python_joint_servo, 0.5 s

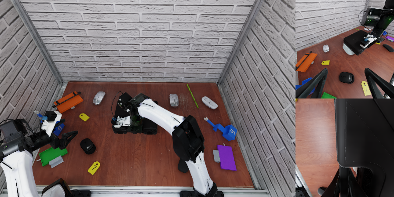R joints 46 121 108 -71 -3 -42, 297 14 108, 2 11 -99, 100 -5 1, 15. L joints 36 51 48 -55 62 55, 238 291 244, 71 -57 -41, -62 -78 -1, 91. Camera -119 -43 881, 63 -1 -77, 0 -100 2
right.servo_j([0.801, 2.116, 1.891, -1.242, -0.052, -0.725])
right.gripper.move(0.015)
left.servo_j([0.630, 0.886, 0.845, -0.967, 1.082, 0.967])
left.gripper.move(0.091)

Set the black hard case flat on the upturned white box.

right.servo_j([0.791, 2.107, 1.842, -1.167, -0.110, -0.731])
right.gripper.move(0.000)
left.gripper.move(0.092)
